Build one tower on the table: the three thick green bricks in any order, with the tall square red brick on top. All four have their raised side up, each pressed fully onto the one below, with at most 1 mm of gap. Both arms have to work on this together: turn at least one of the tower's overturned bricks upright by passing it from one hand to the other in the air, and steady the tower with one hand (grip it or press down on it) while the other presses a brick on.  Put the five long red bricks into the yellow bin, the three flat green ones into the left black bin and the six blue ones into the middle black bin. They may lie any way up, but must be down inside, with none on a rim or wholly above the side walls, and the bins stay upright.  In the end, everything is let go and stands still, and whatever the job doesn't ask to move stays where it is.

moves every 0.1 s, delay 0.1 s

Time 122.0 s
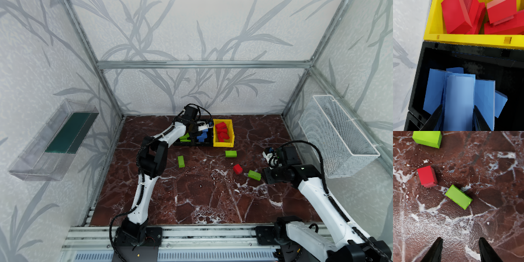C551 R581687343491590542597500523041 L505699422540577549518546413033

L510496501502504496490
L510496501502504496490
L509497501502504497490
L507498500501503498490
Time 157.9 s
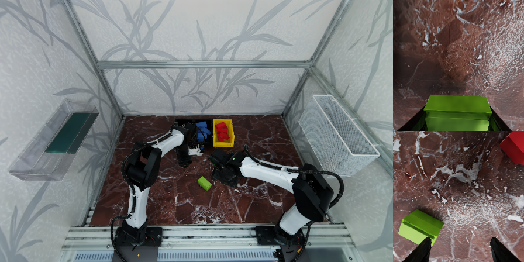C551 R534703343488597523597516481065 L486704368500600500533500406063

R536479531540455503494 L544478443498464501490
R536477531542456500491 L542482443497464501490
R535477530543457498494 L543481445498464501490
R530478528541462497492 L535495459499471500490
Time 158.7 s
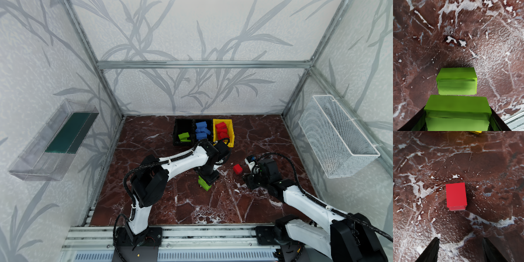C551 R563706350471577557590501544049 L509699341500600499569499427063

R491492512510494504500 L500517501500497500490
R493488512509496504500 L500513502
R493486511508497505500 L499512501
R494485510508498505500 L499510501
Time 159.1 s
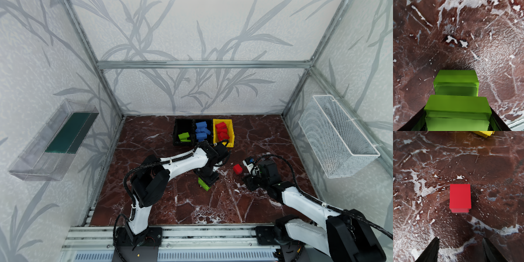C551 R562707351469575558587499549049 L510702341501600500570499428063

R494486510507499505500 L499509501
R494486509507499504500 L499509501
R495486510506499504500 L499509501
R495487508506500504500 L498508500
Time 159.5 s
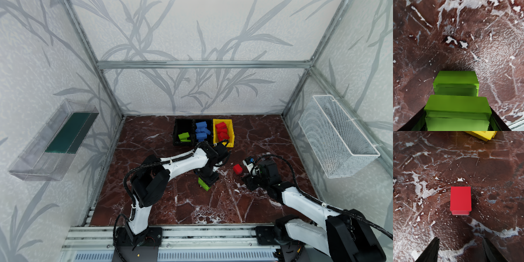C551 R562706352467573559587499549049 L510702341501600500570499429063

R497489507504500503500 L498507500
R498491505503500502500 L499506501
R499495503 L499504501
R499497502 L499502501
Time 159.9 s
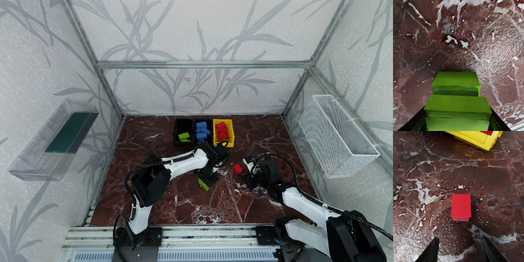C551 R561705352465571561587500550049 L509704341500600499570499429063

R500497502
R500497502
R500497502
R500498501
hold
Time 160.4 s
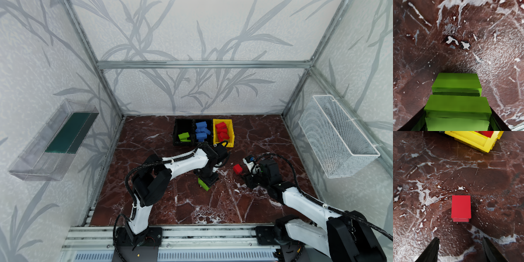C551 R561704353465570562587499550049 L509704342500600499571499429063

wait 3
L500500501
L500500503
L501500503
L501500503
L502500502
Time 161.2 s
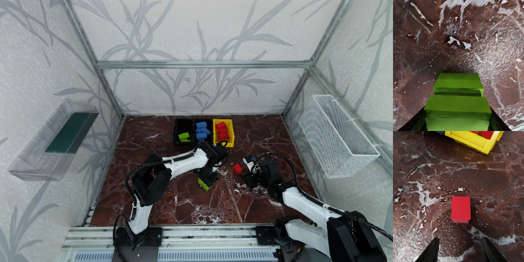C551 R561704353465570562587500550049 L509704342500600499571499430063

L502500502
L502500502
L502499502
L502499502
L502498501
L501498501
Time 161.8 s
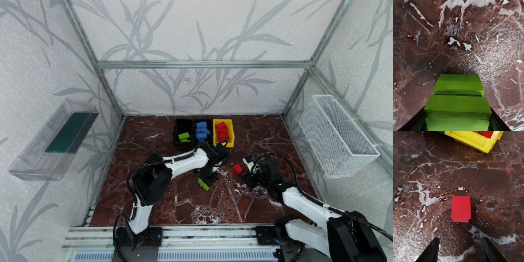C551 R561704353465571561587500550049 L509704342501600499571499430063

hold
hold
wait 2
R496502509502500501500 L499502499500499501490
R493505517504501501500 L499504499
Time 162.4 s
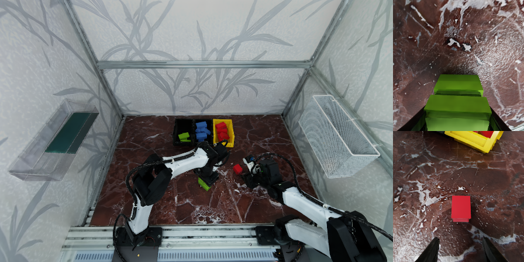C551 R561705353465571561587500550049 L509704342500600499571499429063

R489514526504501501500 L499506499499499502490
R485519532505501502500 L499508498
R484518531505500502500 L499507498
R485514528506500502500 L500503499
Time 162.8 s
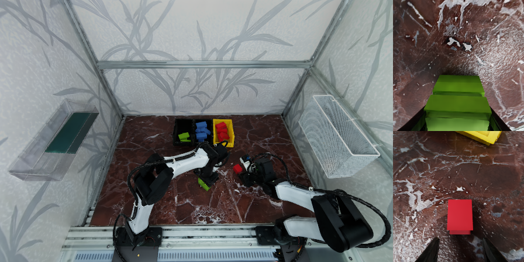C551 R558714358466574559587501549049 L509705342499600498571499429063

R489505521506500502500 L500502499
R492502514505500502500 L500502499
R495500508504500501500 L500502499
R496500505 L500502499
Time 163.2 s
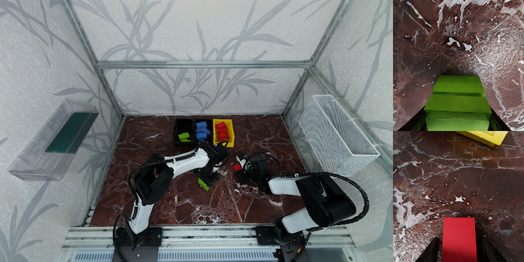C551 R556716363466572561587500549049 L509705342499600498571499429063

R497501503 L500502499
R497501502 L500502499
R498502501 L500502499
R498502501 L500502499
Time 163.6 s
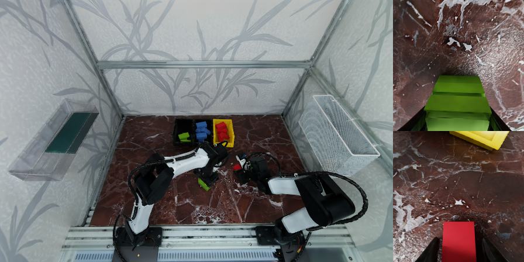C551 R556715363466571562587500549049 L509706342499600498571499430063

R498502501
L500502499
hold
hold
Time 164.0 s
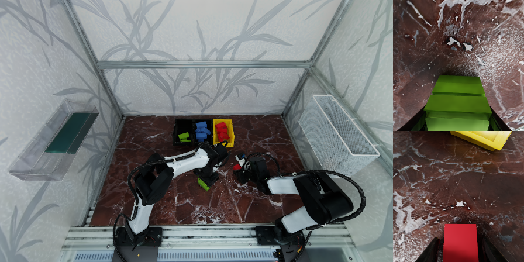C551 R555716364466570562587499549049 L509706342499600498571499430063

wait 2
R501501499 L499501499
R501501499 L499501499
L499501499
L499501499
L496508497498500503490
R501501499 L494514495497500504490
L492519494496500505490
L490523492495500507490
L488529490493500508490
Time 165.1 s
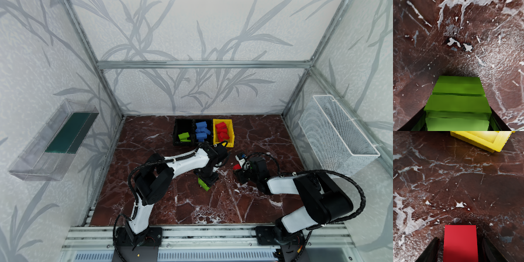C551 R555715364465570562587499549049 L509707342499600498571499430063

L485532488492500509490
L485532488493500509490
L485532488493500509490
L493515494497500504490
L500499500500500500490
hold
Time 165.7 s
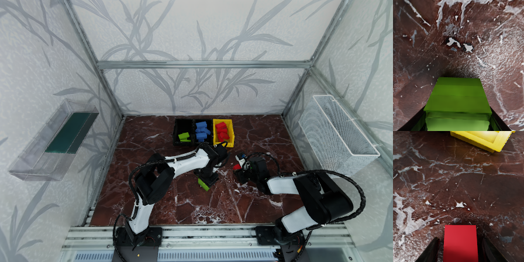C551 R555715364465570562587499549049 L509707342499600498571499430063

hold
hold
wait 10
R500500500500500500495 L499500500500500501514
R500500500500500500495 L500498500500500500510
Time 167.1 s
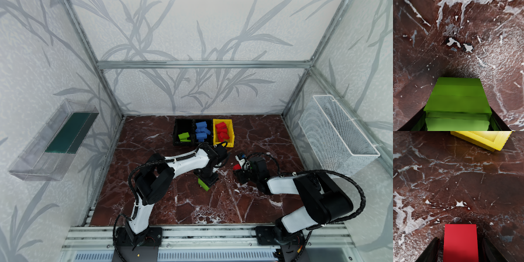C551 R555716364466570562587500549046 L509707342499600498572499430068

R500500500500500500473 L499497499499500501518
R499501500500500500475 L499495499500500501508
R500502499499500500486 L499485499500500501505
R500503498499500500489 L498475498
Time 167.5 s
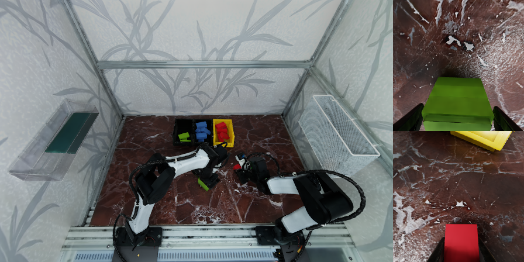C551 R555716364466570562587500549031 L509708342498600497572500430080

R501498495497500500470 L502458503503500497500
R501492493495500500470 L508444507506500493500
R496482488488503504470 L510452509515500484500
R489472487483506509490 L509463507522500477500
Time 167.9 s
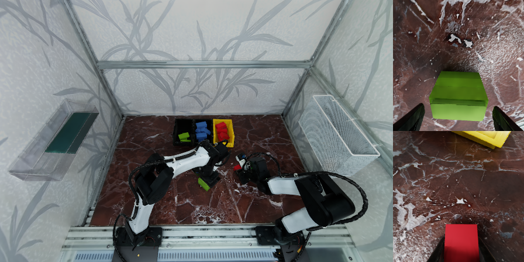C551 R556715361467573559588501548031 L510700343501600499572499430080

R477469486474511516490 L503477502527500473500
R467475479465514521490 L506484505530500470500
R463484472457517522490 L512485510532500468500
R463489468453519520490 L515482515534499466500
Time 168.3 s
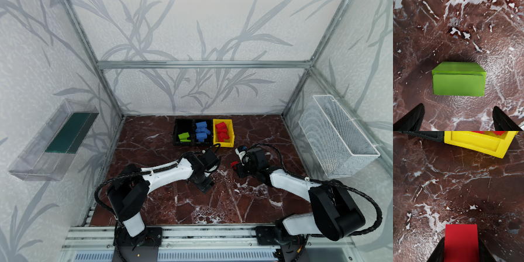C551 R547703361459578547590526536031 L503702336519597517571499429080

R464491466450521517490 L518477516534499465505
R464490466449521515490 L517474516534499465505
R465486466449522512490 L517471516533499465500
R465485467449522509490 L517468516533498466500
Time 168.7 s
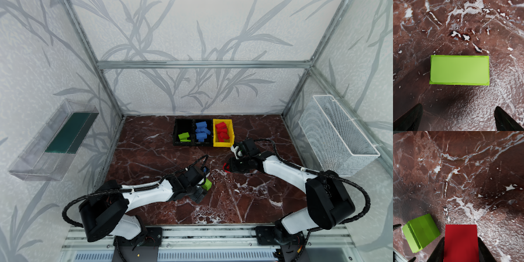C551 R536699356452585519587549502031 L500708334541583538570498429084

R465483466448522505490 L517465515531498467500
R465482466448522502490 L517462515530498468500
R466481465447522499490 L516460515528498470500
R467481464447521496490 L515459514527499471500
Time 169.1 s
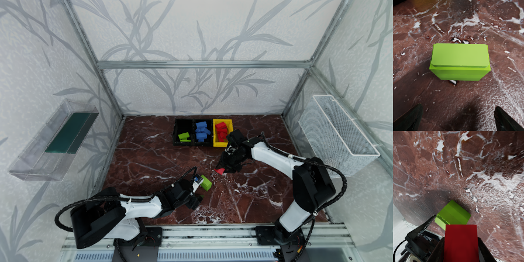C551 R524693351448585490581546464031 L499711332555565553570498429084

R467480466447520493490 L514464512524499475500
R467479468448519490490 L512466510521499479500
R471490472456515490490 L513466510518499482500
R476502476463512490490 L512466511516499484500
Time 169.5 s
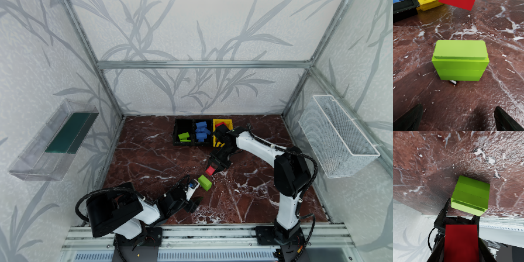C551 R510690346449577462574518435031 L498712332562551560570499428084

R488514480474508493490 L511469511513499487500
R495520486484505495490 L509474509510499490500
R500515489490503497490 L509474509509500491500
R500512490492501498490 L508477508508500493500
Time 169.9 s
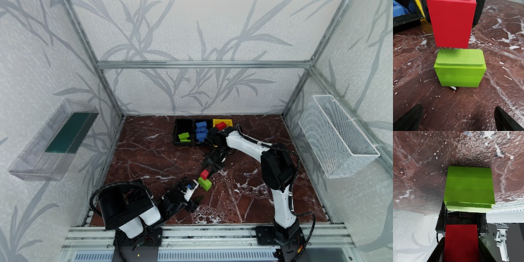C551 R509695344450574455571505430031 L499710332564545562570498429084

R499507492493501499490 L507480507507500494500
R499505492494501499490 L508481506507500494500
R500504492494501499490 L507482506506500494500
R500503492494500499490 L507482506506500495500
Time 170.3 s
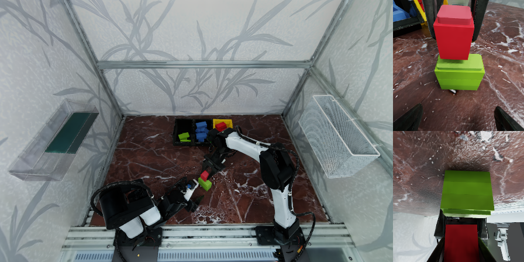C551 R509696344450574454571504430031 L500709333565543562570498428084

R500502492495500499490 L506484506505499495500
R500501492495500499490 L505487504504500496500
R500501492495500499490 L504489504503499497500
R501502493495500499490 L503492503502499498500
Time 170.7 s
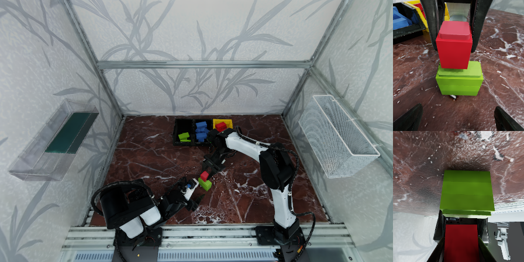C551 R508696343450573453571504430031 L500707334566540564570499428084

R501502494496500499490 L503495502
R502501496
R501499498 L500502499
L499503499
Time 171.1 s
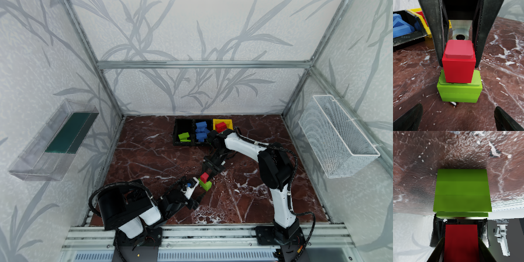C551 R508697342451572451571501430031 L501705334566537565570499429084

L499503499
L499503499
L499503499
hold
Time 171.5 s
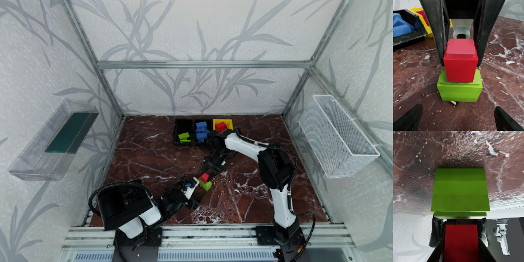C551 R509696341451571450571500430031 L501705334566538565570499429084

hold
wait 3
L505502504
L510504508499501500500
L517506515
